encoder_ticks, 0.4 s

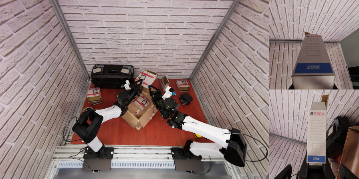R joints 52 68 46 24 29 70, 315 -50 341, 93 37 1, 13 -29 -95, 71. L joints -35 93 50 58 4 -99, 391 12 330, 75 -61 26, -11 27 96, 37. Camera -128 71 893, 63 -1 -78, 0 -100 2
2638,2825,2571,2320,2378,2847,71,1647,3107,2613,2712,2088,927,37

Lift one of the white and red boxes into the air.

2602,2898,2641,2299,2353,2872,71,1647,3106,2614,2712,2088,931,36
